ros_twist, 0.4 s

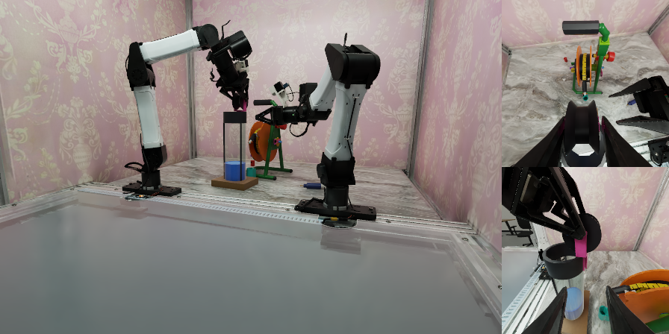R 225 -13 253, 0 100 -8, 100 0 2, 52. L 215 64 321, 70 -11 -71, -16 -99 -1, 47. Camera -796 -343 273, 92 33 -19, 34 -94 0

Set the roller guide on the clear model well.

right_twist: {linear: {x: 0.000, y: 0.000, z: 0.000}, angular: {x: 0.00, y: 0.00, z: 0.00}}
right_gripper: {position: 0.052}
left_twist: {linear: {x: 0.000, y: -0.001, z: -0.021}, angular: {x: 0.00, y: 0.00, z: 0.00}}
left_gripper: {position: 0.047}
